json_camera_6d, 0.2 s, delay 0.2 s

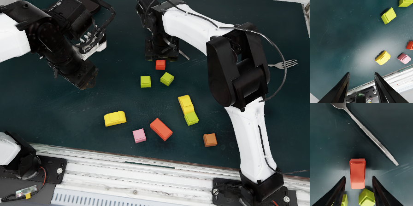R 22 -152 824, 1 23 97, 100 3 -2, 55. L -193 -67 667, 10 31 95, 80 53 -26, 54. Camera 700, 1 -45 -89
{"right": {"position": [0.022, -0.152, 0.824], "rotation": [0.029, -0.973, 0.229, 0.999, 0.025, -0.020], "gripper": 0.055}, "left": {"position": [-0.193, -0.067, 0.667], "rotation": [0.586, -0.786, 0.197, 0.804, 0.534, -0.260], "gripper": 0.054}}

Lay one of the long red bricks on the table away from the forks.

{"right": {"position": [0.020, -0.146, 0.841], "rotation": [0.031, -0.975, 0.219, 1.000, 0.029, -0.013], "gripper": 0.054}, "left": {"position": [-0.193, -0.067, 0.667], "rotation": [0.587, -0.785, 0.198, 0.804, 0.535, -0.260], "gripper": 0.054}}
